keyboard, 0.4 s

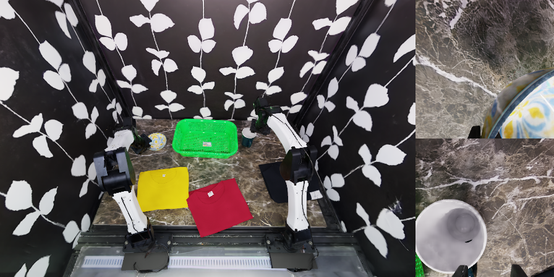R 290 717 643, 13 91 40, 96 -1 -28, 37. L -325 787 575, 16 91 37, 66 -38 65, 7. Camera 880, 1 77 63, 100 -1 0

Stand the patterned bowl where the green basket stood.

R> d1 L> f1 x7
